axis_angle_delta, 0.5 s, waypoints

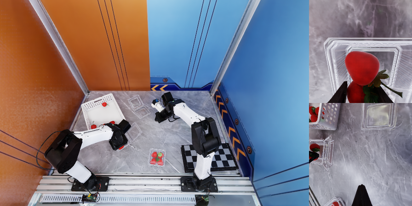R 365 -69 129, 12 54 -83, 62 -69 -36, 0. L 226 175 26, 9 8 -99, 59 -81 -1, 41. Camera -132 -66 892, 65 1 -76, 1 -100 -1

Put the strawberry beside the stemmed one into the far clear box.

right position: 0.0 0.0 0.0; gripper: 0.1
left position: 1.5 0.8 10.1; rotation: -0.09 -0.23 -0.97 4.0; gripper: 5.8
